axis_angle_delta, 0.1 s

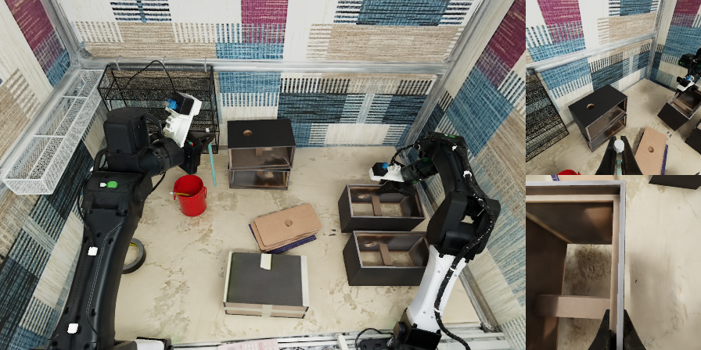R 420 -340 147, 15 53 -83, 99 -7 13, 9. L 362 160 444, 69 -68 -24, -70 -71 0, 4. Camera -118 92 888, 64 -7 -77, -7 -100 3

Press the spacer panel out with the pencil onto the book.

right position: -1.5 0.2 -2.4; rotation: 0.32 0.95 0.07 7.6; gripper: 0.0
left position: 0.0 0.0 0.0; rotation: -0.12 -0.99 0.00 0.1; gripper: 0.0
